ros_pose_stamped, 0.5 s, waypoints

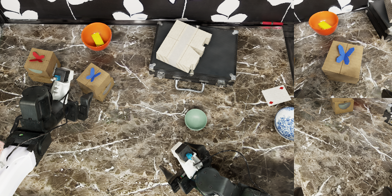R 178 -67 110, 65 60 -48, 68 -73 0, 93. L 365 226 158, 80 -30 -52, -35 -94 0, 92. Camera -1 -3 939, 40 2 -92, 1 -100 -2
right_pose: {position: {x: 0.1781, y: -0.0668, z: 0.1098}, orientation: {x: -0.801, y: -0.313, z: -0.476, w: 0.185}}
right_gripper: {position: 0.0925}
left_pose: {position: {x: 0.3652, y: 0.2259, z: 0.1582}, orientation: {x: 0.859, y: -0.154, z: 0.480, w: 0.088}}
left_gripper: {position: 0.0921}

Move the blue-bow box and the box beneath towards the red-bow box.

finished: true
